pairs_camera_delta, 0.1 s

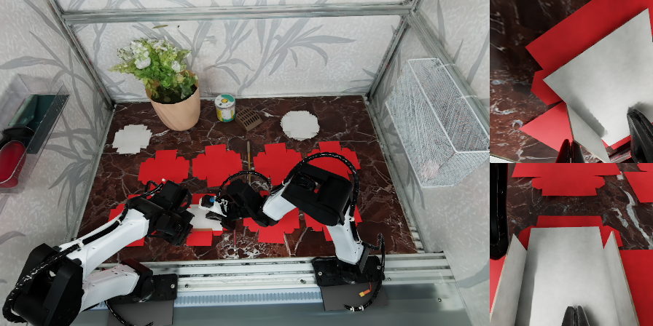R -119 179 941, -83 25 49, 6 -84 54, 1. L -175 217 888, 28 41 87, 49 -84 24, 0. Camera 903, -2 -54 -84

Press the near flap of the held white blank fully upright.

R: position x=+12 y=+17 z=+16 rotation rx=-2.4 ry=+4.2 rz=-1.9 grip=-1 | L: position x=+1 y=-2 z=-1 rotation rx=+0.6 ry=+0.2 rz=-0.2
